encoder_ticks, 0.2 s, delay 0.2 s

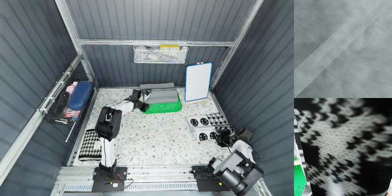R joints -51 60 25 -27 -35 45, 218 -409 66, 68 9 -73, -73 -4 -68, 50. L joints -20 114 78 -15 13 16, 470 94 75, 50 -43 -75, -64 -77 1, 68. Camera -131 90 864, 65 -1 -76, -1 -100 1
1472,2733,2335,1737,1654,2556,50,1821,3343,2936,1883,2198,2230,68

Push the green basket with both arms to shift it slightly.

1458,2749,2312,1733,1715,2530,39,1821,3343,2936,1883,2198,2230,67
